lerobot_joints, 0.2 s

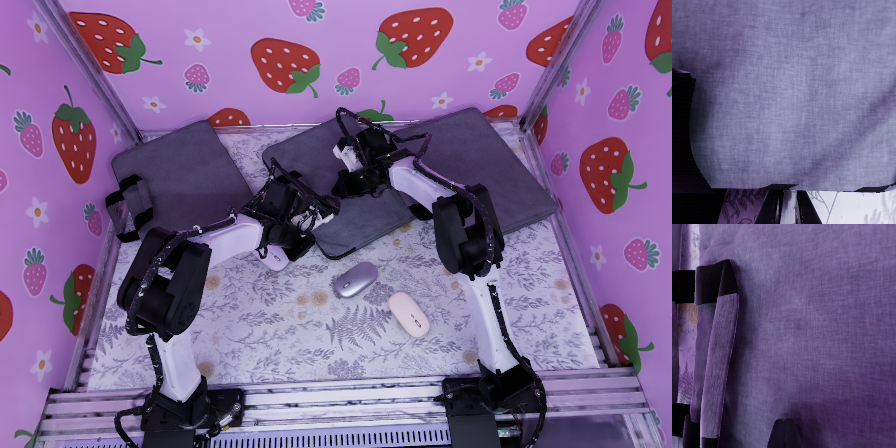R joints 23 138 110 -30 -30 11, 497 -8 46, 22 63 -75, 41 -75 -52, 0. L joints -27 112 66 -18 16 30, 366 66 24, 25 -44 -86, -87 -49 0, 11. Camera -89 5 910, 49 -1 -87, -4 -100 -2
{"right_j1.pos": 23.1, "right_j2.pos": 138.0, "right_j3.pos": 109.5, "right_j4.pos": -30.3, "right_j5.pos": -29.6, "right_j6.pos": 10.7, "right_grip.pos": 0, "left_j1.pos": -27.1, "left_j2.pos": 111.9, "left_j3.pos": 65.7, "left_j4.pos": -17.8, "left_j5.pos": 16.0, "left_j6.pos": 30.2, "left_grip.pos": 12}

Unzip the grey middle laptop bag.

{"right_j1.pos": 23.2, "right_j2.pos": 137.8, "right_j3.pos": 108.6, "right_j4.pos": -30.1, "right_j5.pos": -28.9, "right_j6.pos": 10.4, "right_grip.pos": 0, "left_j1.pos": -27.4, "left_j2.pos": 111.7, "left_j3.pos": 65.2, "left_j4.pos": -17.3, "left_j5.pos": 16.5, "left_j6.pos": 29.6, "left_grip.pos": 7}
